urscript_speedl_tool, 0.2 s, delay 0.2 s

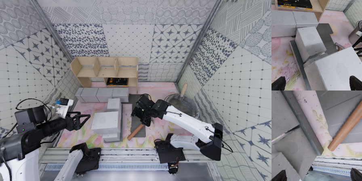R 12 609 234, -46 89 6, 81 44 -38, 87. L -293 467 203, 49 56 66, 87 -36 -34, 88. Camera 804, 0 78 63, 100 0 0

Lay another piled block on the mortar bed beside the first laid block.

speedl(in_tool([-0.042, -0.071, -0.042, 0.25, -0.11, -0.25]), a=5) # right
rq_move(0) # right
speedl(in_tool([-0.009, -0.002, 0.008, 0.03, -0.12, -0.21]), a=5) # left
rq_move(1) # left
